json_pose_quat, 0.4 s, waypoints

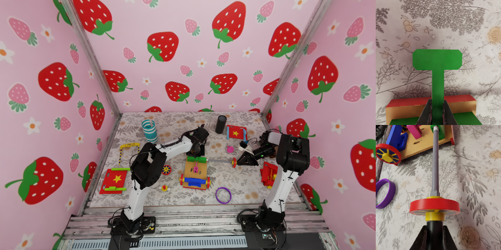R 296 -260 52, -15 81 -57, 90 -12 -42, 19. L 361 -12 54, 32 -18 -93, -12 -98 15, 12. Camera -132 66 863, 67 -2 -74, -2 -100 1
{"right": {"position": [0.296, -0.260, 0.052], "rotation": [0.423, -0.723, -0.511, -0.192], "gripper": 0.019}, "left": {"position": [0.361, -0.012, 0.054], "rotation": [0.085, 0.981, -0.048, 0.165], "gripper": 0.012}}

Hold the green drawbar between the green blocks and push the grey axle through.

{"right": {"position": [0.301, -0.220, 0.052], "rotation": [0.425, -0.723, -0.509, -0.193], "gripper": 0.000}, "left": {"position": [0.361, -0.015, 0.055], "rotation": [0.094, 0.981, -0.050, 0.165], "gripper": 0.000}}
